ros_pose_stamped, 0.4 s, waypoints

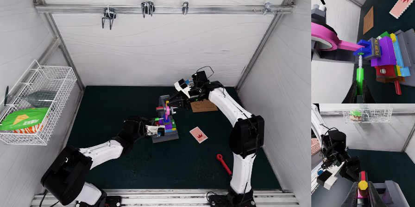R 381 -19 281, -18 97 -19, 98 18 -2, 15. L 356 57 160, 73 -58 -36, -49 -7 -87, 12. Camera -121 56 877, 64 -1 -77, -1 -100 1
right_pose: {position: {x: 0.3810, y: -0.0188, z: 0.2809}, orientation: {x: -0.500, y: -0.589, z: -0.403, w: 0.492}}
right_gripper: {position: 0.0155}
left_pose: {position: {x: 0.3556, y: 0.0573, z: 0.1596}, orientation: {x: -0.489, y: 0.664, z: -0.547, w: 0.149}}
left_gripper: {position: 0.0116}

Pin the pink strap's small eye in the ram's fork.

right_pose: {position: {x: 0.3808, y: -0.0187, z: 0.2810}, orientation: {x: -0.499, y: -0.589, z: -0.403, w: 0.492}}
right_gripper: {position: 0.0151}
left_pose: {position: {x: 0.3574, y: 0.0556, z: 0.1597}, orientation: {x: -0.490, y: 0.663, z: -0.546, w: 0.150}}
left_gripper: {position: 0.0087}
